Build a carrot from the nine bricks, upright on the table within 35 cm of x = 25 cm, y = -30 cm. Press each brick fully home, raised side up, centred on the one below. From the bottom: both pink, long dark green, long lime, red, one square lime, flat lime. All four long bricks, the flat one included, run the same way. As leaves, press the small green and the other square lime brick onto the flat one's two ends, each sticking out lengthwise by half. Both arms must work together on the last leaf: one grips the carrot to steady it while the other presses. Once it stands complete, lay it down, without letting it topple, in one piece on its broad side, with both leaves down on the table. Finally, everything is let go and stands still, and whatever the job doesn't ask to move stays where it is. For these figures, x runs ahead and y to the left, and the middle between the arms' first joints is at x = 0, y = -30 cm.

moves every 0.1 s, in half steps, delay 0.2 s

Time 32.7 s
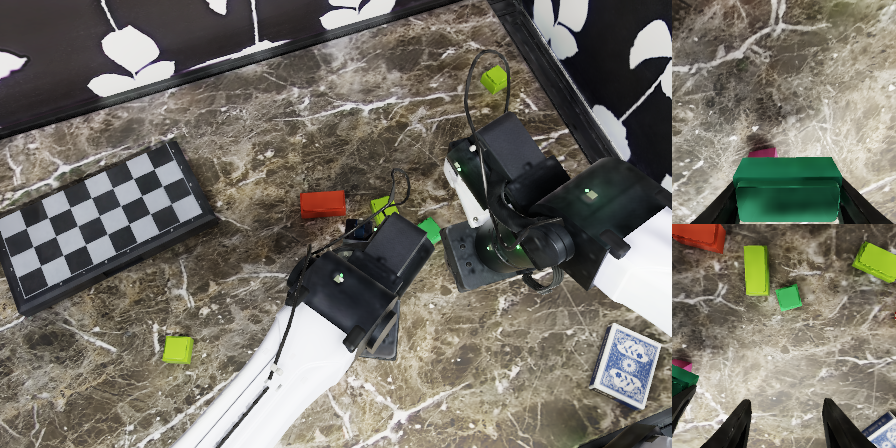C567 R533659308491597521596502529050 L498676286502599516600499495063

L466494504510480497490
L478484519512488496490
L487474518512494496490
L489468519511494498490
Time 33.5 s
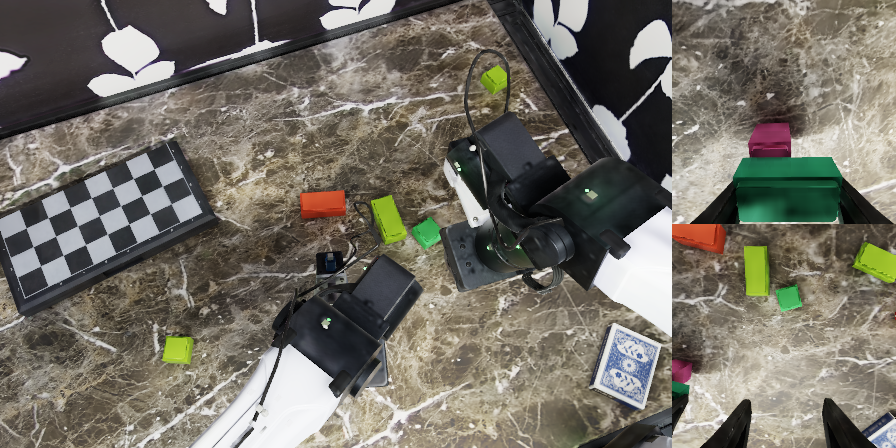C567 R533659308491597521596503529050 L494680282501599516600498507063

L494474511507498498490
L498484506
L499496502
hold
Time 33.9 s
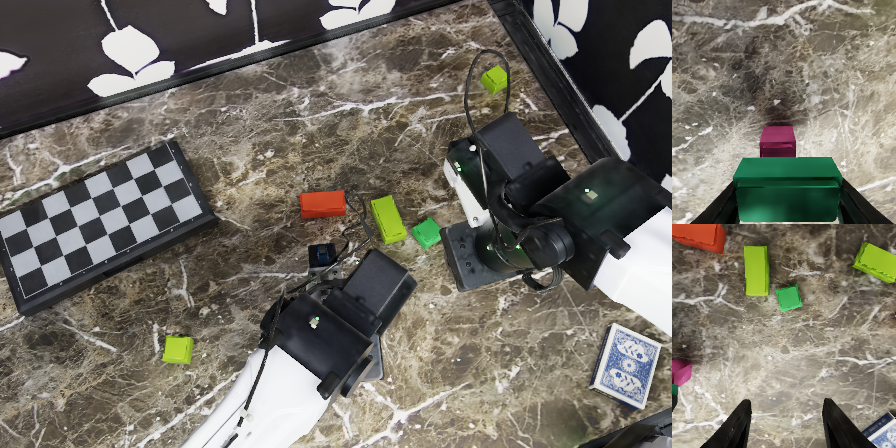C567 R533659308491597521596503529050 L493676283502598520600497508063

hold
L497506501
L494510504499500502490
L490516503497500503490
L490522503
L494524500496502505490
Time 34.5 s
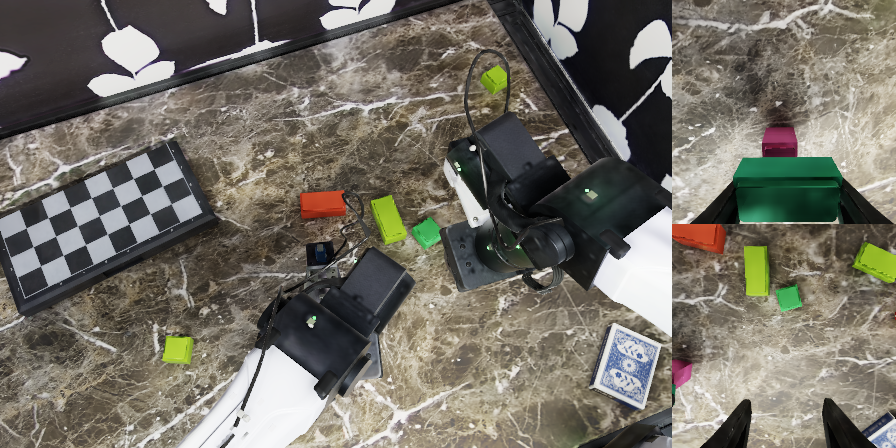C567 R533659308491597521596503529050 L492676284501598520600497509063

L495528496493502506490
L498528495494502504490
L498528495494502504490
L498528495494502504490
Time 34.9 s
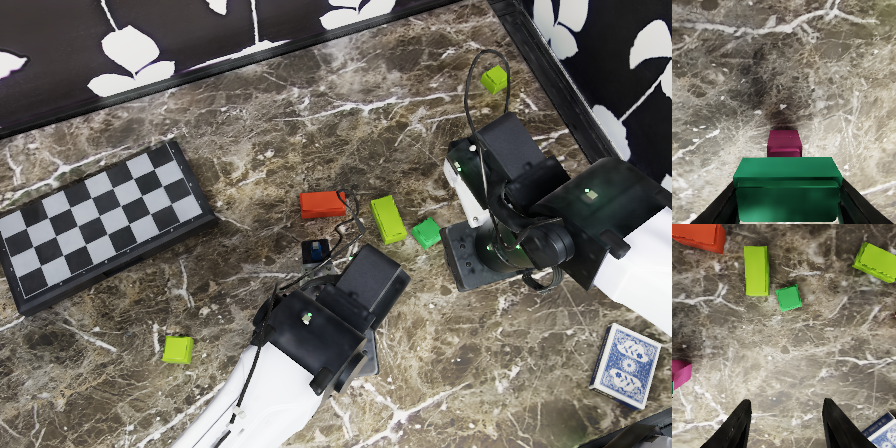C567 R533659308491597521596503529050 L492676284501598521599497510063

L498528495494502504490
L498528495494502504490
L498528495494502504490
L498528495494502504490
L500524496496502505490
L500514496
L499506497
hold
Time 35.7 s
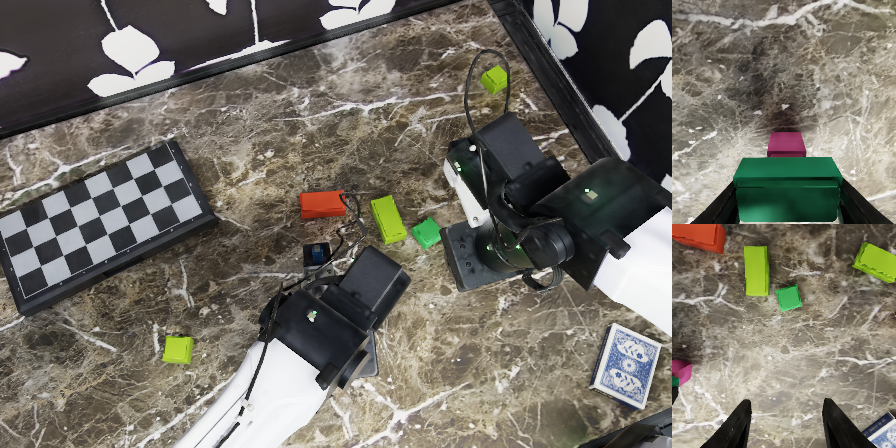C567 R533659308491597521596503529050 L491679284499598518600499510063

hold
hold
hold
L503502499
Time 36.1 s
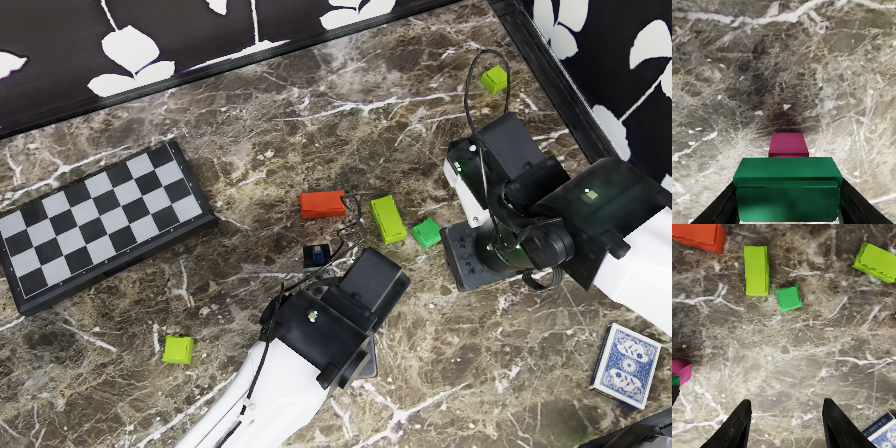C567 R533659308491597522596503529050 L491680284498598518600500509063

L506504496
L505504498
L503504497
L503504499
L503504497
L503504497
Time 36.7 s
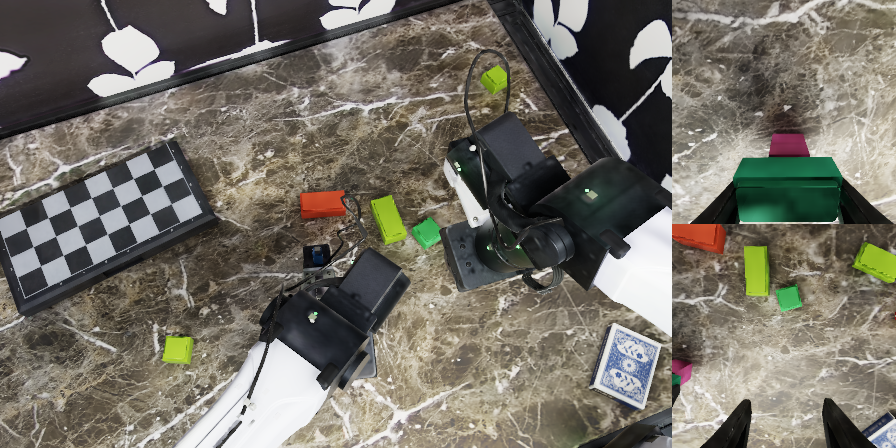C567 R533659308491597522596503529050 L491680284498598519600500509063

L503504497
L503504497
L503504497
L503504499
L501504498
L501504498
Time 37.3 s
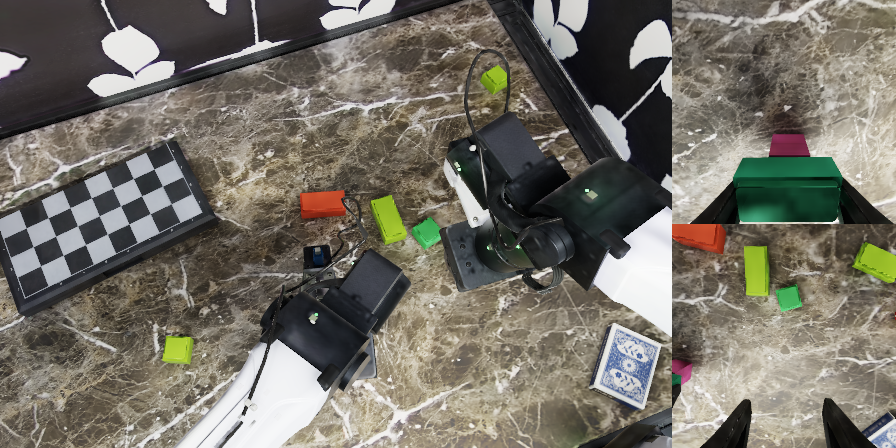C567 R533659308491597522596503529050 L491680284498598519600500510063

L501504498
L501504498
L501502498
L501502498
L501504498
L503502499
L501504498
L501502498
L503502497498502499490
L506500496
L506500496
L506500496
L506500496
L506500496
L504500495
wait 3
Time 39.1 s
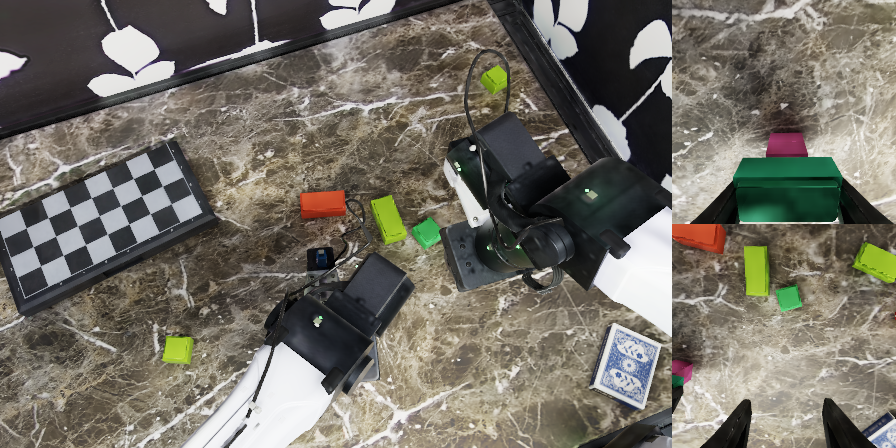C567 R533659308491597522596503529050 L492681283498598519600500509063

L498506499498502499490
L498514499496502500490
L498522495
L496532492493502502490
L495536492492502504490
L495534490492502504490
L493534491492500504490
L493534489492500504490
L493534489492502504490
L493534489492502504490
L493534489492502504490
L493534489492502504490
L493534489492502504490
L493534489492502504490
L493534489492500504490
L493534489492500504490
L493534489492502504490
L493534489492502504490
L493534489492502504490
L493534489492502504490
L493534489492502504490
R490506515504500501500 L496516494495500502490
R479510528 L498496499499500502490
R461522552506498502500 L498498499500502500530
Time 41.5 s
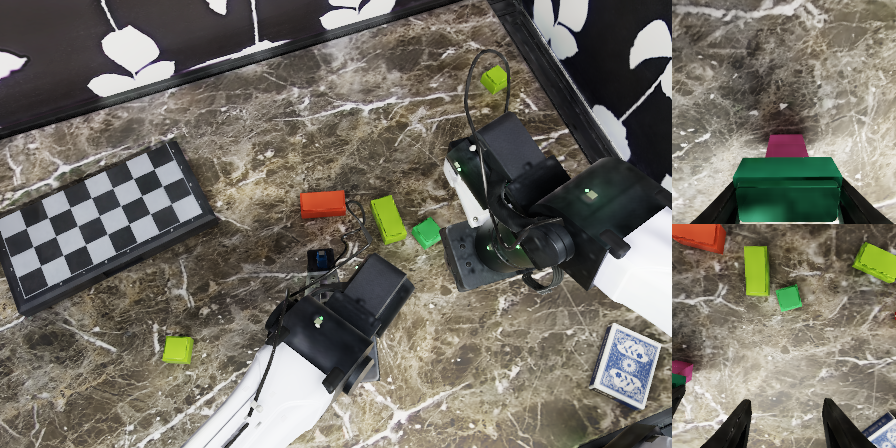C567 R533659308491597522596503529050 L492682283498598519600500509063

R451530569506498502500 L499498502500502500530
R435542587507498505500 L499498502500502500526
R425548598507496505500
R422552601507496505500 L499488504
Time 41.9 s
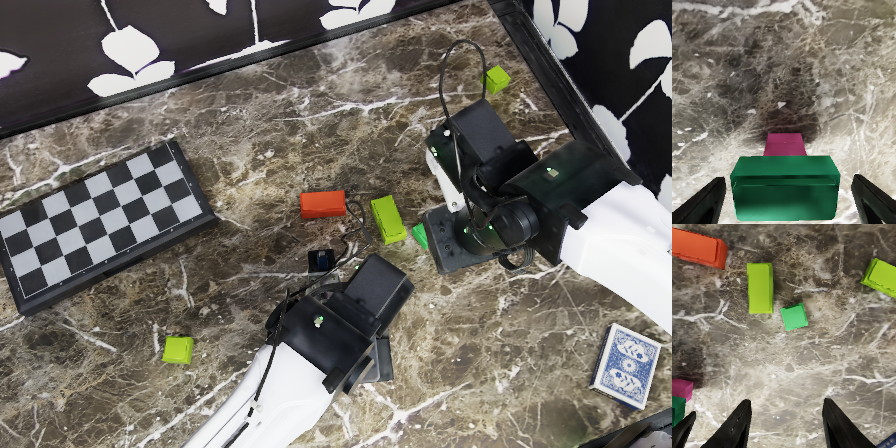C567 R527665317491597521596502529050 L492682283499598518600499509091

R421554596505494504500 L498478506505500498500
R435550576505494504500 L499464508508500496500
R448548559506496502500 L503450510511500493500
R471542527502496501500 L503432510514500490500
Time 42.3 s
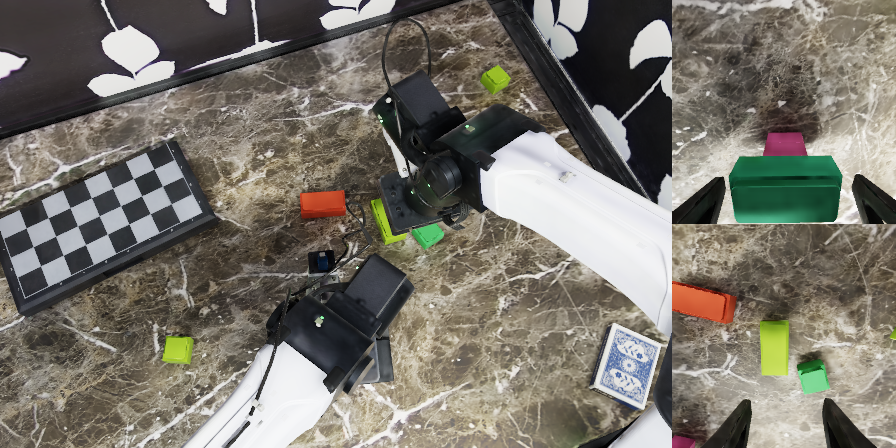C567 R516675332490597522595503530050 L492682283499599517600499509091

R484538509 L503416510517500489500
R493522502 L499408508517502489500
R497516497 L496412505514506490500
R501516492 L483430500510524495464
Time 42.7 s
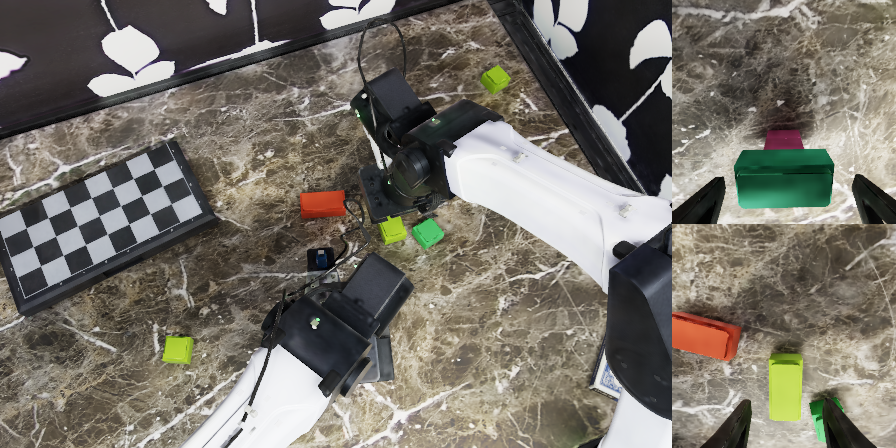C567 R513680336489597523595503530050 L492677283501598520600497509091

R502516490 L470442495509542499464
R502516488495496496500 L451454484507564503480
R502516488495496496500 L434466477506578507500
R502516490495498496500 L431472478508590507500
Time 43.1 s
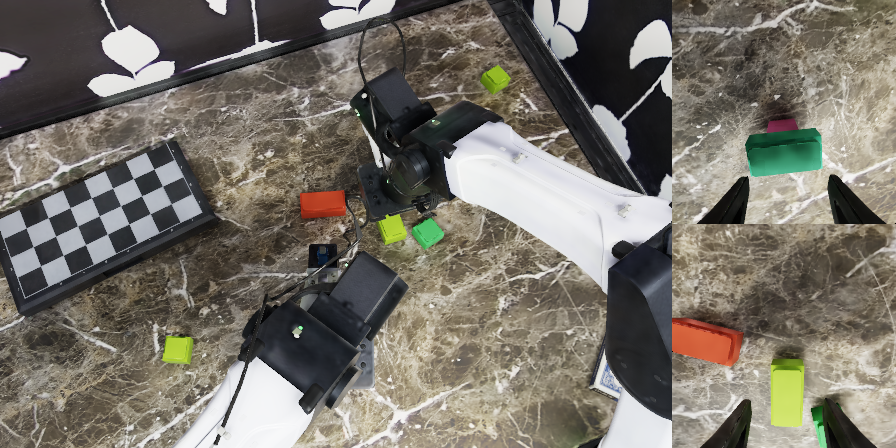C567 R512680337489596524595503530050 L490672280505598520600497493056

R502514490 L438474483511598506500
R502508494 L444478483511602504500
R503504497 L448478485512604502500
L449480483515606501500
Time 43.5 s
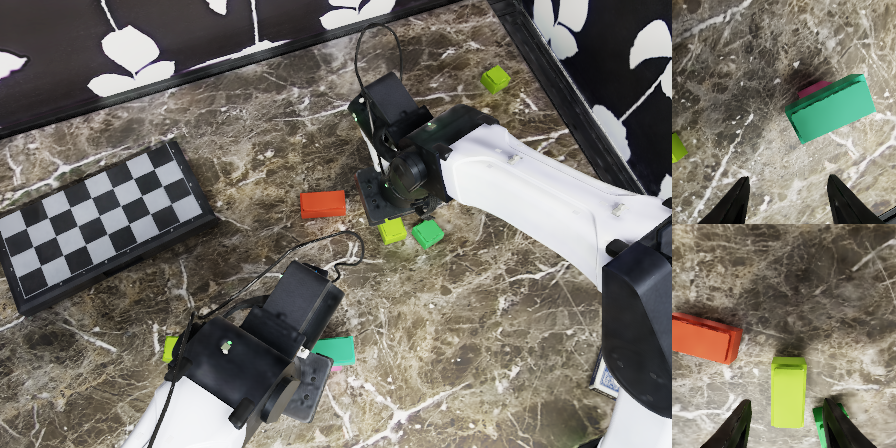C567 R512682336490597522595503531050 L477672275507599514588501453056

L449480483515606501500
L448480480515606499500
L447480482515608499500
L444484479516608497500
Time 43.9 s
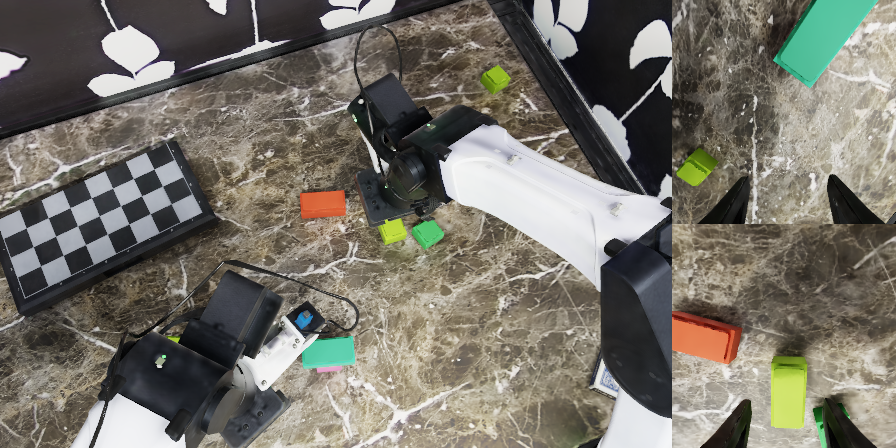C567 R512682335490597522595503531050 L467673271511599510557502418056

L443486476516608497500
L445486475516598497500
L451484477516590497500
L464484482514570497500
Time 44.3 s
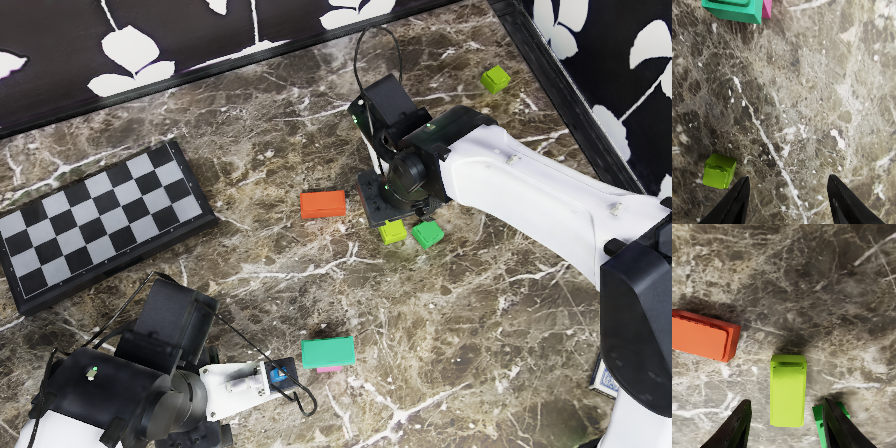C567 R513682335490597521595503531050 L457674268515599506513504401056

L473484486512556496500
L488484491510536495500
L496484492508522496500
L502482494506512496500
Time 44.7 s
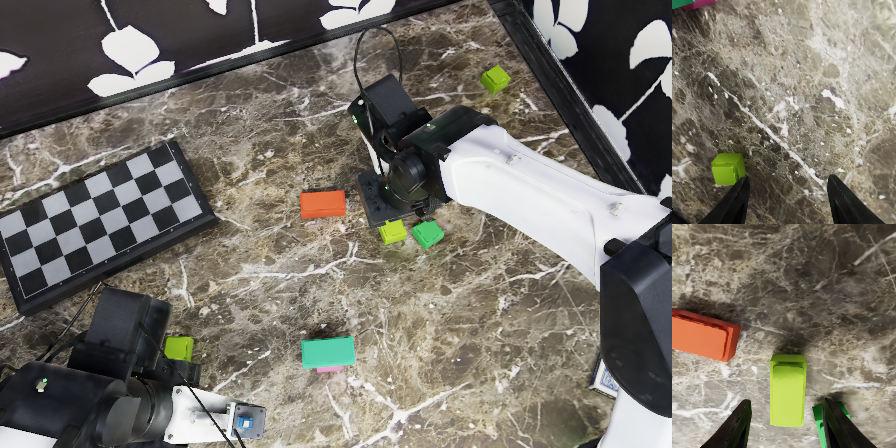C567 R513682335490597521595502531050 L451674266516599505485508401056

L501482496504508495500
L501482496504506495500
L501482496504504495500
L501484496504502495500
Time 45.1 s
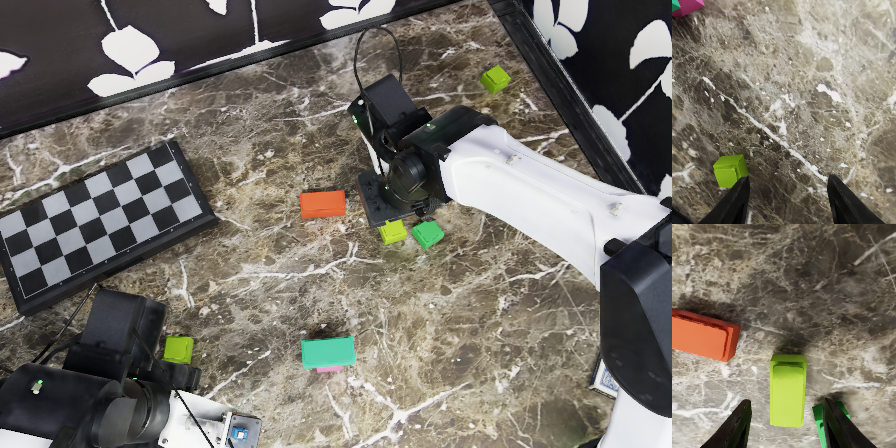C567 R513682335490597521595502531050 L451674266516599505480508402056

L501490498
hold
hold
hold
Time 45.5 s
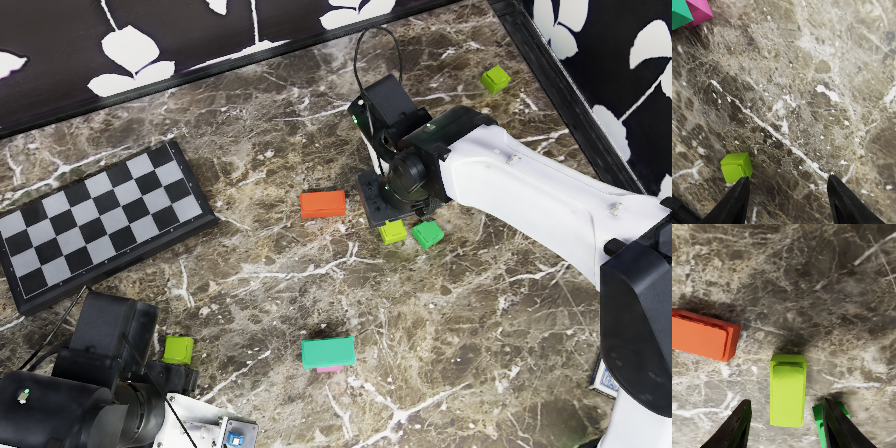C567 R513682335490597521595502531050 L451672266519598507479511403056

hold
R501514498499500497500
R502528494493502495500
R505540493490502492500
R505546491490502492500
R505536493491502495500
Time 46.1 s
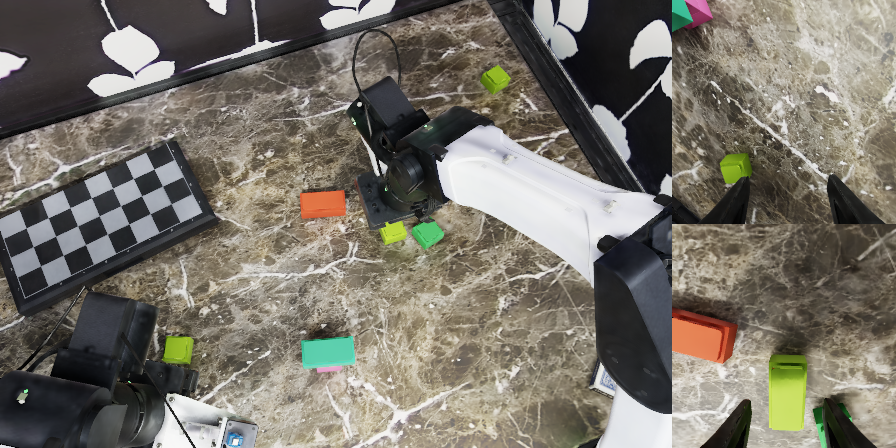C567 R513686334492598518595501531050 L451672266519598507479511403056

R504526495495502496500
R501514496
R501506498
hold
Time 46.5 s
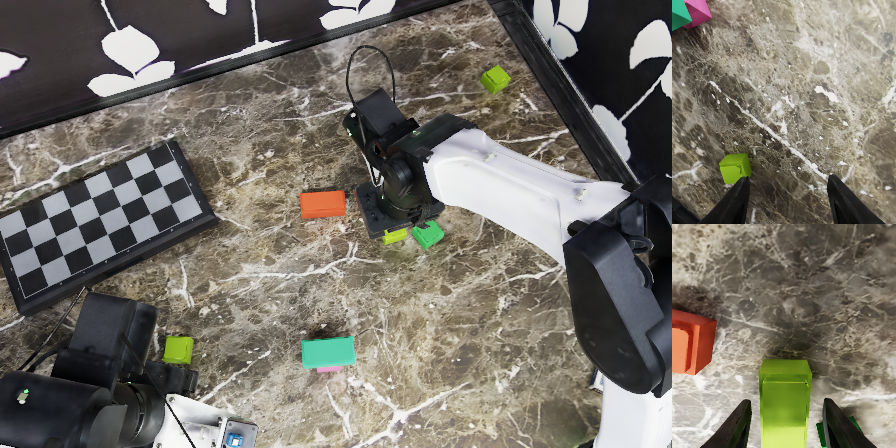C567 R514691333495599514595500531050 L451672266519598507479511403056

hold
R500502500500502500492
R500502500500502500492
R500502500500502500460
R500502500500502500460
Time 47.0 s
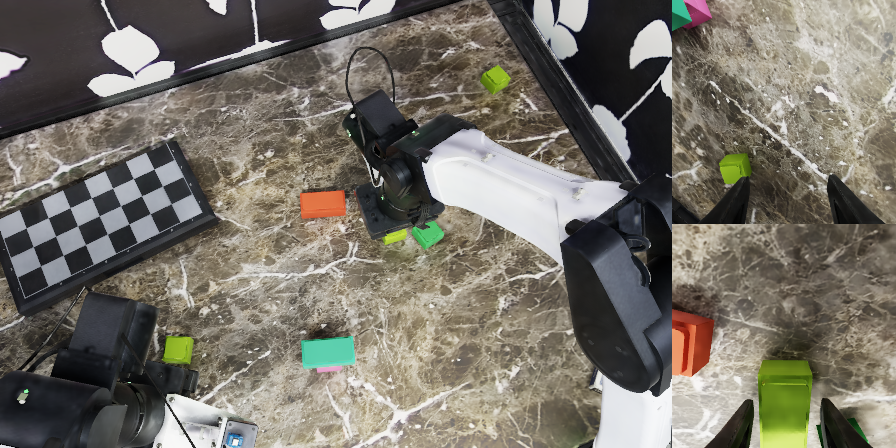C567 R514691333495599514595500531043 L451672266519598507479511403056

R503502497499502497470
R504504495499502497470
R505488491497500497470
R509472486493500495490
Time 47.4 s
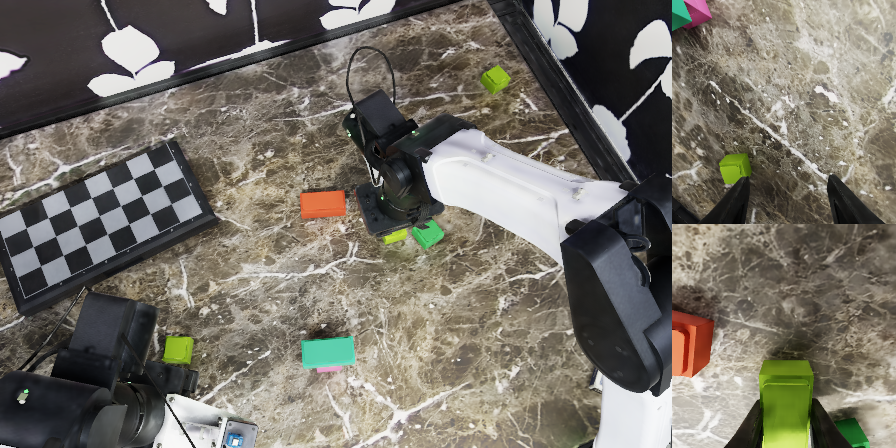C567 R514691333495599514595500530031 L451672266519598507479511403056

R504446478493492495490
R495420474496484499490
R480412452499458502490
R466408430501436503490
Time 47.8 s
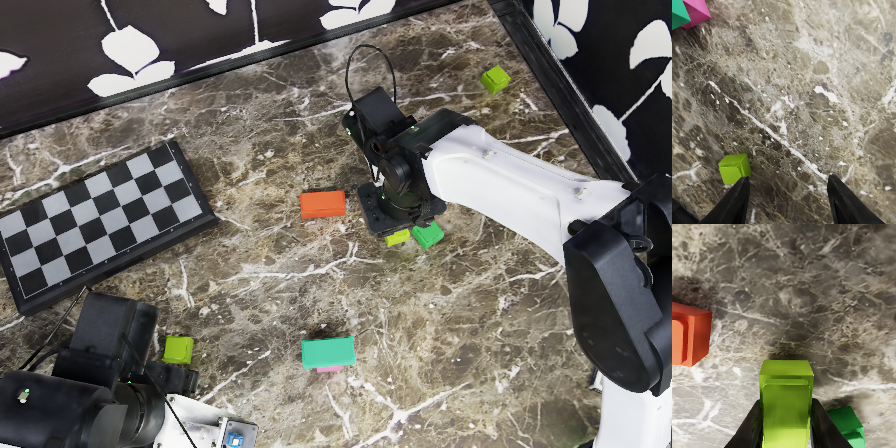C567 R514688332498599511595499531031 L451672266519598506479510403056

R458416414502418505490
R459434405500410504490
R464454401499406502490
R469466401499406502490
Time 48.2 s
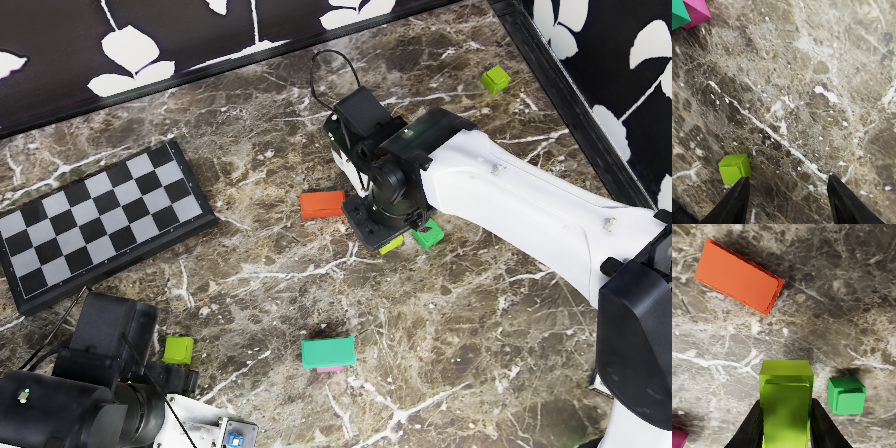C567 R507677322492599512579499561031 L451672266519598506479510403056

R469466401501404503490
R467464400502404505490
R463462399505404508490
R462464396505406508490
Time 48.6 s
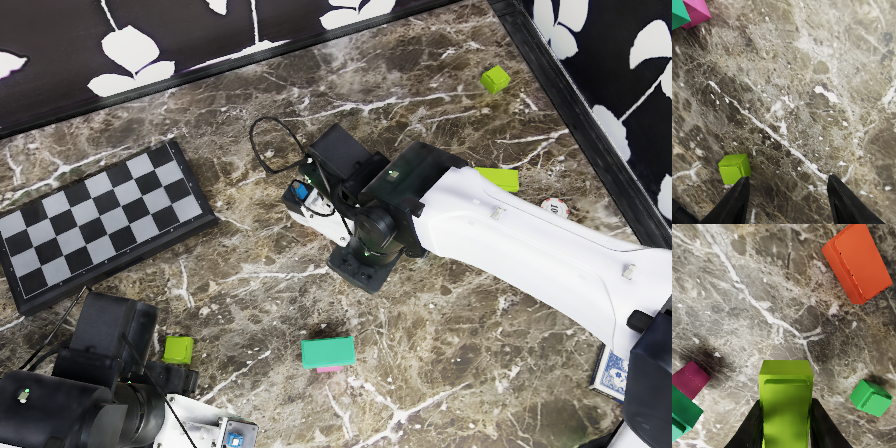C567 R501674308489599508544498590031 L451672266519598506479510403056

R464472401505418508490
R465478410505432508490
R480494428502456507490
R486502446500474506490
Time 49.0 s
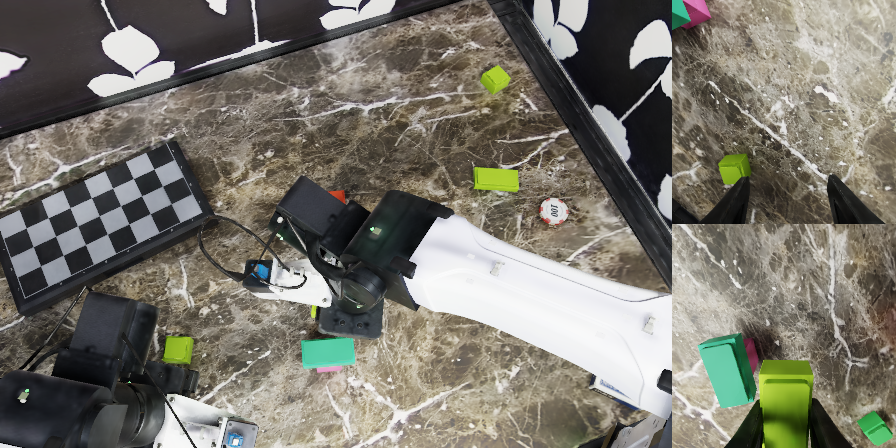C567 R494672293485599505504496600030 L451672266519598506479510403056

R494498470500488506490
R496490483499492508490
R495482492501496509490
R496482492501496509490
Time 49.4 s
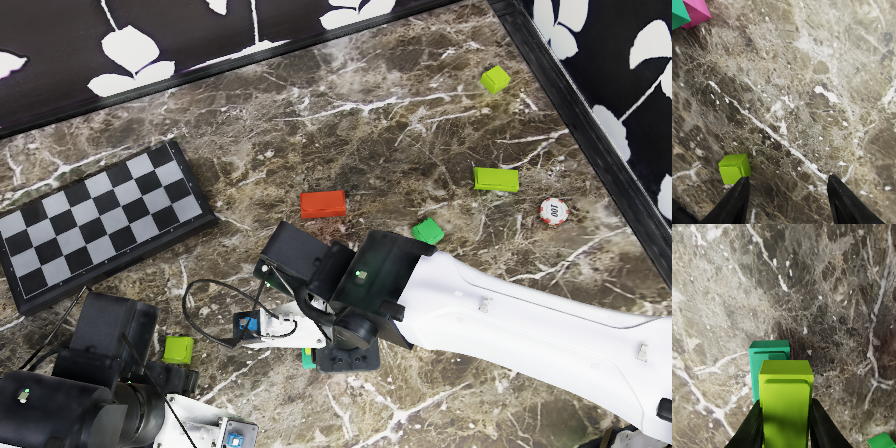C567 R493674287485599503495496600030 L451672266519598506479510403056

R499482491500496506490
R499482491500496506490
R499484491500496506490
R501490492
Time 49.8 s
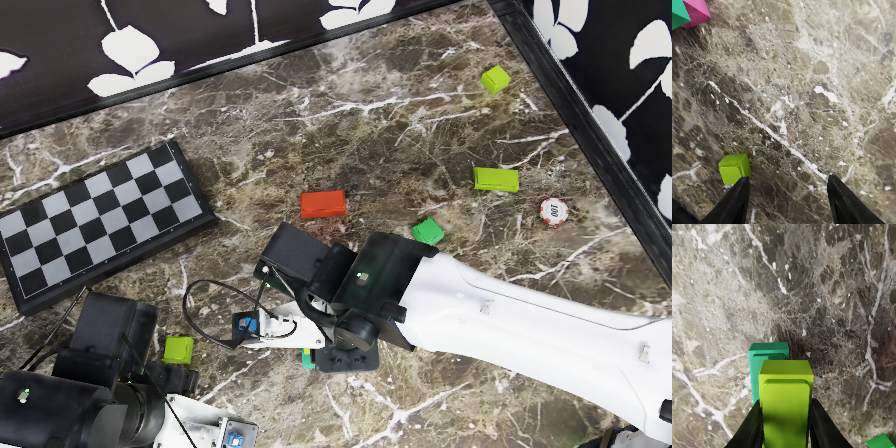C567 R492673287483599504494495600030 L451672266519598506479510403056

R500498494
hold
hold
hold
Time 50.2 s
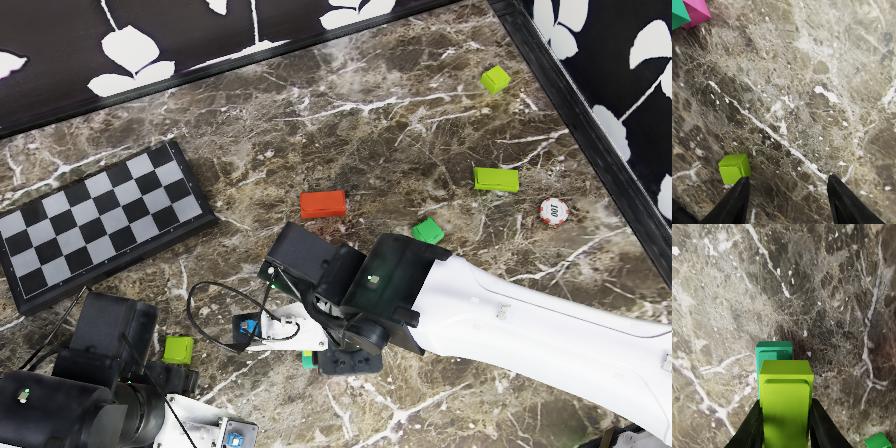C567 R492672286481598504493495600030 L451672266519598506479510403056

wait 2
R501502496498500495490
R501502492496500492490
R498506489495500490490
R495510490495502490490
R495516496495504490490
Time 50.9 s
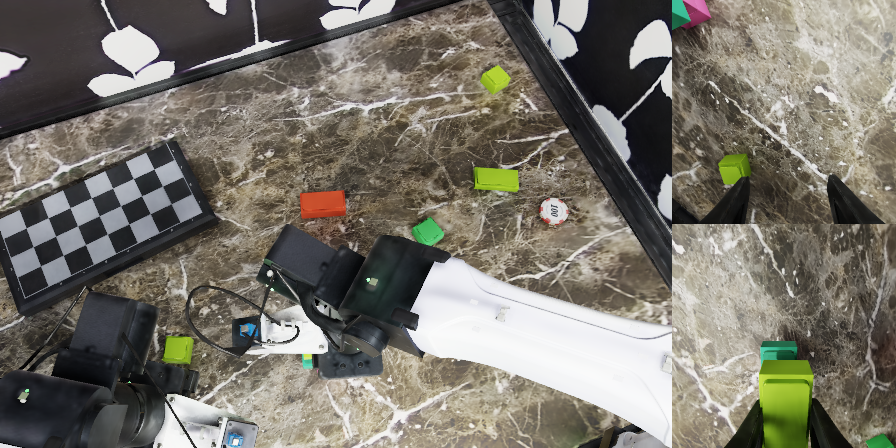C567 R492672285482598502491496600030 L451672266519598506479510403056

R500522500495504490490
R500516504496506492490
R498508506498506495490
R498502506500506496490
